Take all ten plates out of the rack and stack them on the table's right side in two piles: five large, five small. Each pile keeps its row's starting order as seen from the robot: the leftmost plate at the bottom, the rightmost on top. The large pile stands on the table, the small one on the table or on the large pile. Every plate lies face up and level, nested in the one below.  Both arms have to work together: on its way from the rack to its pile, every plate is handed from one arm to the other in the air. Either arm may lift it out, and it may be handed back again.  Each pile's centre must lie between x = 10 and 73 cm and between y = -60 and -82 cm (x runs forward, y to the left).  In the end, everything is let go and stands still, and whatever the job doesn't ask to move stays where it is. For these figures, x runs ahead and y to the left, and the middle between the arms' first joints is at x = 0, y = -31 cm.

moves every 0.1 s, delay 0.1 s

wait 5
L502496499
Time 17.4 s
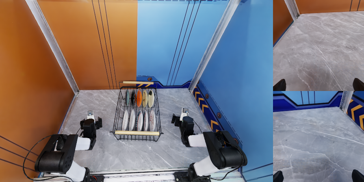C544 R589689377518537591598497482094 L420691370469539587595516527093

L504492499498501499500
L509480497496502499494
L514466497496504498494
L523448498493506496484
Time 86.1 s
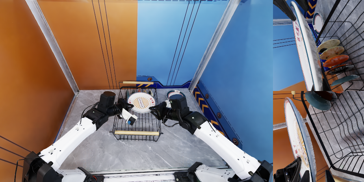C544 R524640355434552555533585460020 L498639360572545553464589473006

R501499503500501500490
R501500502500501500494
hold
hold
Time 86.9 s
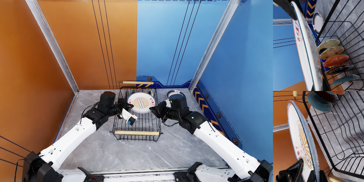C544 R524640356435551556532585459005 L498639360572545553464589473006

hold
hold
L500499499499500499525
L500499499499500499525
L494496495500500500518
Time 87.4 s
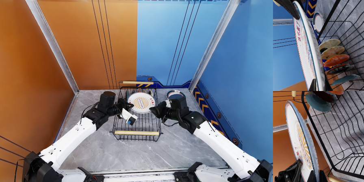C544 R524641355436554555534584457004 L498638360572544554465590473030

R498493501503499501496 L487496490
R507495504503504501496 L478491484498499500500
R516496508502509501496 L469487480497498499500
R540502516502522499496 L473491490491492493500
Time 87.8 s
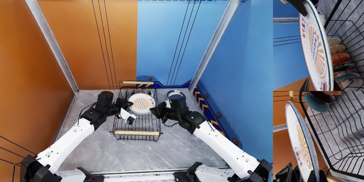C544 R525641356436553556533584458004 L494634358572542556468591473030

R561508523501534498496 L480502501484487488500
R578510529501544498496 L490519516475481482500
R585506532503549499496 L494529527470476478500
R584504535504548500496 L495530535468472475500
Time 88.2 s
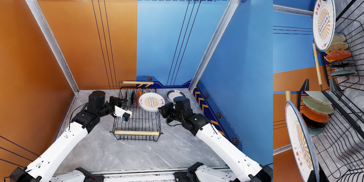C544 R545648363463559572523581446004 L490631360571536561490590458030

R583505537505547500496 L494527541467469474500
R575508542507541500496 L492524542468467473500
R568514547508536500496 L491522543468466473500
R558521551508528501496 L491517543470465473500
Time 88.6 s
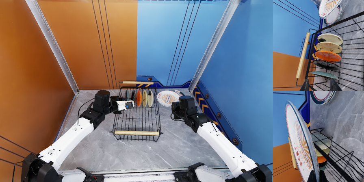C544 R569656374498562579504579438004 L489638371562539568527570435030

R551522553509523501496 L491512543471465472500
R542522558511515502496 L491509543472465472500
R536523561513510502496 L492511541472465472500
R532524563513506502496 L492514541471465473500
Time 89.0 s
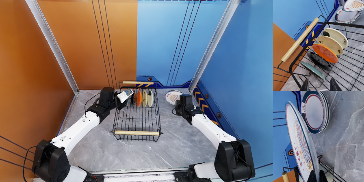C544 R583672389514564575494576436004 L488640383551541575565538435030

R527523565513502502496 L491518539470465473500
R523516565514500501496 L490523537468466474500
R520505567516499501496 L489528535467466475500
R517493562518499501496 L487540538467467476500
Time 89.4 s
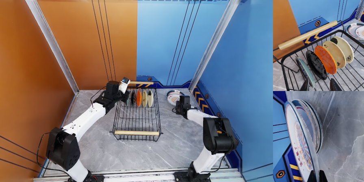C544 R592692403516567572491574433004 L489641396542546578588498453030

R515487555518499501496 L485551541467468477500
R511482543516499501496 L484565543468470480500
R507480534514499500496 L485571543470472482500
R504477525512500500496 L487561531476478487500
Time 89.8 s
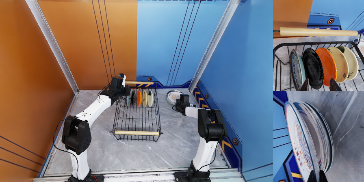C544 R595696413515564576491577437004 L488654411535556575592464484030

R502475521512500500496 L488547521481483492500
R502475518511500501496 L489528508488490497500
R502475517511500501496 L490514503493494501500
R502476517510501501496 L490513499495497503500
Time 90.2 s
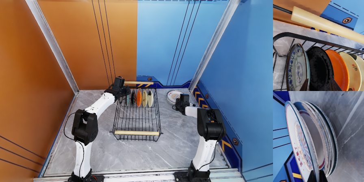C544 R595696414514563577492578438004 L487663417532561572588453501030

R503476516510501501496 L491513498495498505500
R503478515510501501496 L491513498495499506500
R502484510508501501496 L491513498495499506500
R501492505504501501496 L491513499496499506500
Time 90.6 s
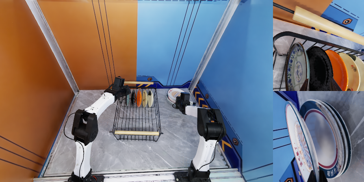C544 R596691418514557581492582444004 L486662417532562572588452502030

R500497502 L492515499497499505500
L495512499498500504500
L497507499499500503500
L499504499
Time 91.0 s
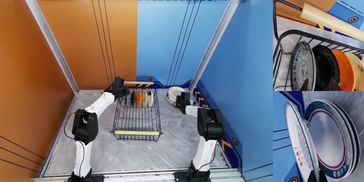C544 R596690418514555582491583446004 L484665417529565570590456504030

L500503499
R500502499 L501502499
L501502499
R500502499 L501502499
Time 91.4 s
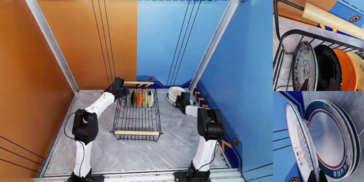C544 R596690418514555582490583446004 L484665416528565570590457504030

L501502499
L501502499
R499502499 L501502499
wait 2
L502497501
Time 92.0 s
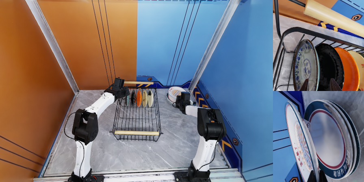C544 R596690418514555582490583446004 L484667416528566570590457505030

L502497501
L502497501
L501497501
L501497501
R501507500 L502500505
R502512500498500500496 L503504508500499499500
R502520501497500501496 L505511514500498499500
R502523502 L506514520501497499500
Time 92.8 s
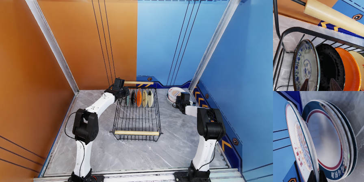C544 R596693418514558581490582443004 L484669417528567569590457505030

R502520503 L507512522502497499500
R503513504 L507508523502497499500
R503504505504501501496 L506501519503498498500
R502505502 L504496516503498498500
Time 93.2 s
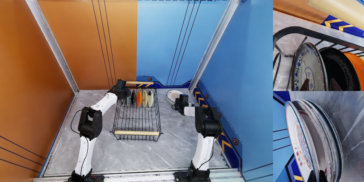C544 R596699418514559579490581442004 L486676423526567569590458507030

R502505501502501501507 L502493509502498498500
R502505500 L502491507502498498500
R502505499500501500514 L501491504502499499492
R502505498500500500509 L500492503501499499492
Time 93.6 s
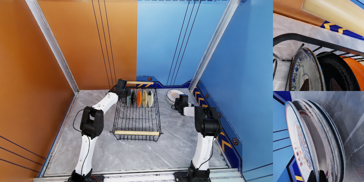C544 R596699419514557581490582443008 L486676425526567570590457507026

R502506497499500500505 L500492503501499499479
R501508496 L500492502501499499483
R500507492 L500494501501499499493
R500504489 L499497500
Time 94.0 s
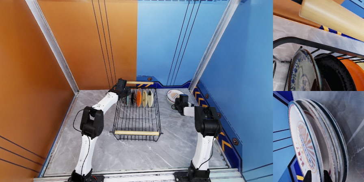C544 R596699420514557581490582444014 L487675425526566571590457507007

R498500480 L499492498
R496496472 L500487495
R491481467499498500500 L501472488500500498500
R487473463498497500500 L501457481
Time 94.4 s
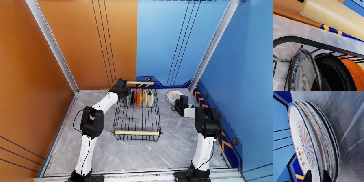C544 R596698415514557581490582444014 L486676425526567570590457508007

R480458461497492500500 L503440471504503499500
R474451458495488500500 L505423463508506500500
R466453452492484499505 L508410452517515505493
R462461448489481499505 L510410443523522511493
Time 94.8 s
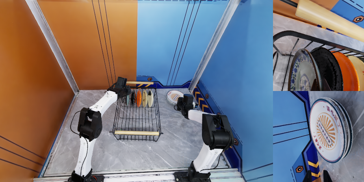C544 R592675407508548587493588452015 L488662417528565571590457504007

R461470445485480498506 L512417437527529517494
R461476444483480498500 L515420440531532520494
R461474445483480498500 L516428443533534521494
R462466447485480498500 L517435444534536521494
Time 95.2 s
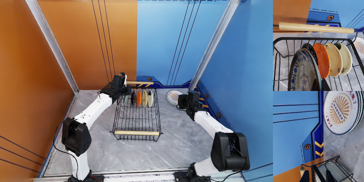C544 R582657395495550587502587450021 L491640399537555575593477471007

R463461447487480498505 L518448446534537522494
R463462446487480498505 L519457448534538522494
R461468445486479497505 L521470450535538522494
R460473444485479497500 L522480452536539522494
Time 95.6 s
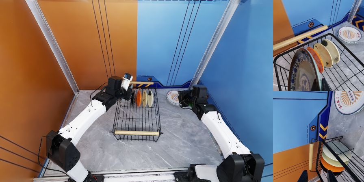C544 R572635385481549585512587452026 L496630384551546573579508440007

R455484444485478497500 L522490454537540521494
R451493444485477497500 L523495455538540521494
R444506445485475496500 L523498456538541520494
R440513447486475496500 L524498455539541519494
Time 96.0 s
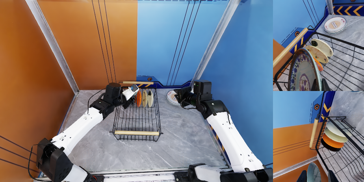C544 R558624373464552578524585453027 L501635373564544562548541422007

R439521450488475495500 L524497455539541518494
R442523453489476495500 L522497455539541517494
R453522459491480496500 L520495458535537514494
R462522465492483496500 L517495462531533512494
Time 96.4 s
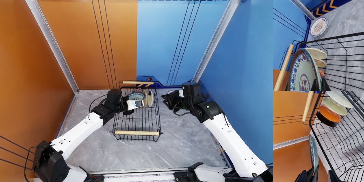C544 R537625361447556564537583458027 L507640363575544549508568427007

R476522472492488496500 L512494469524526508494
R484522477492491495500 L509494474519521505494
R493522483493495495500 L504494479512514502494
R498522486493496495500 L502494482508510500494
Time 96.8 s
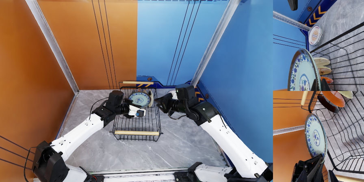C544 R530625356441556559540583461027 L510640359579544542488579440007

R501522488493498495500 L502493483505508499494
R502522489493498495500 L502493484503507498494
R502522489493498495500 L502492484503507497494
R502522489493498495500 L501492485502506497494
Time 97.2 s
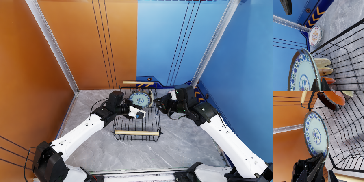C544 R529626356441557558541582461027 L510641358580544541486580442007

R502519489493498496500 L501492487502505497494
R502512491495499497500 L502494492502504498494
R502506494497499498500 L502498497
R501502496
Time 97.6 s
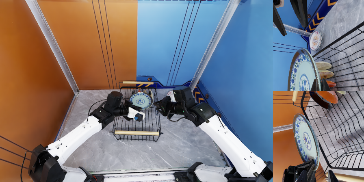C544 R530631354443562554544579457027 L510638354583541538485582444007

R501500498 L501501502
L501501502
L500501502
L500501502
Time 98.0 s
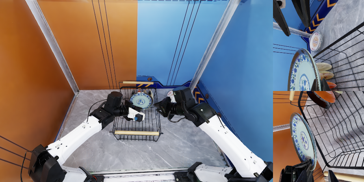C544 R530631353443563554545578457027 L510638354583541538485582445007

L500501502
L500501502
hold
L500501502
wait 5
R494504506
R487510510499500499500
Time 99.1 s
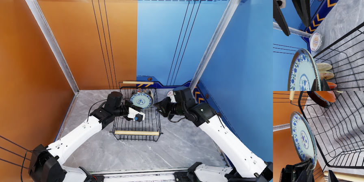C544 R530631353443563553545578457027 L511639354583541538485582445007

R480517517
R475524523498501498500
R480521522498502498500
R486517520499504499500
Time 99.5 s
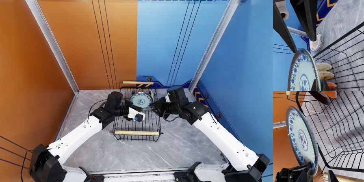C544 R523637356442565549548576456027 L511639354583541538485582444007

R493508514500504500491
R497503510501504500491
R499502507501503500495
R499503506500503500500
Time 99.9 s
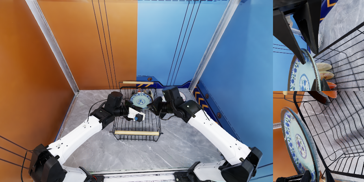C544 R521638358443565550548576456019 L511639354583541538485582444007

R499503506500503500500
R499503506500503500500
R499503505500503500490
R499503504500502500490
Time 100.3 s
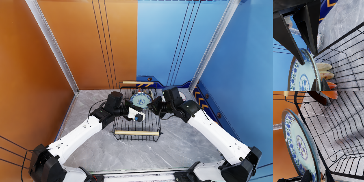C544 R521638359443565551547576456015 L511639354583541538485582444007

R500502502500501500495
R500502501
R500502500
R500503500
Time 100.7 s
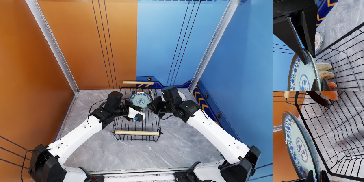C544 R521638360444564552546576455009 L511638354583541538485582445007

R500503499499500499490
R500502499499500499490
R500501499500499499495
R500500499500499499495
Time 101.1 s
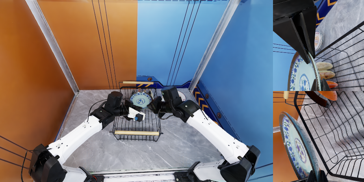C544 R521639360444565552546576454005 L510639355582541539484583446007

R500500499500499499495
L500500498499500499524
L500500498499500499524
L493497495499500499518
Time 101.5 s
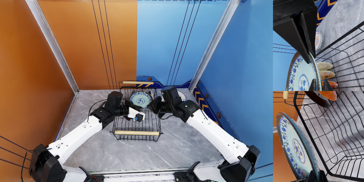C544 R521640360445566551547575454005 L511638355582541539485583446029

R500496499 L486495492
R510498500502504501496 L476491489498499499500
R519500501502508501496 L467490486496497499500
R544510502501520501496 L469502497490489496500
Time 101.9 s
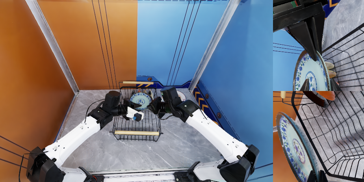C544 R522640360445566552547576454005 L506634353583539540487583446030

R566519503499530500496 L476514508485482493500
R584524506499539500496 L487530523477474489500
R590519510502543502496 L492540537473467487500
R590517511504544502496 L494542545471461485500
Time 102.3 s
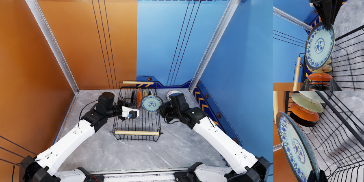C544 R545650360466570563534571438005 L501636356579537549507574433030

R589518512505544502496 L495542549471458484500
R584522512505541502496 L495541548471457483500
R580526512505537502496 L495539547472457482500
R573532511505531502496 L493537547473456482500
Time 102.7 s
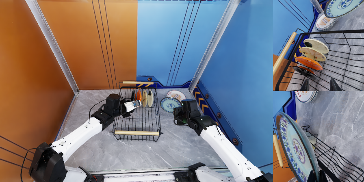C544 R572661362495571570507570429005 L501649370562544565544548424030

R566535511507526502496 L493531547474456482500
R557540512508518501496 L493525547476456481500
R551544514508512501496 L492527546475456482500
R542544516508506500496 L491539549474457484500
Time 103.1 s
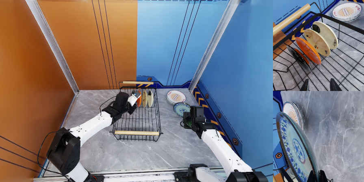C544 R593679362513573567489568428005 L502656385544551574578519441030

R534541518509500500496 L490551551472458486500
R525530519511497500496 L488552543475465490500
R520520519512497500496 L486548532479472493500
R513507518512497499496 L481533516486481498500
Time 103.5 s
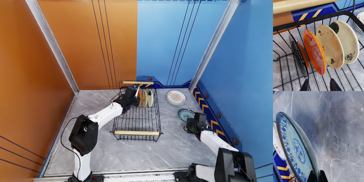C544 R603696363514574565486567427005 L504668400529562573594494467030

R509500517511497499496 L481519507492487501500
R505494514510497499496 L484513500495492503500
R504493510508498499496 L487511499496495504500
R502494506506499500496 L488511500497496505500
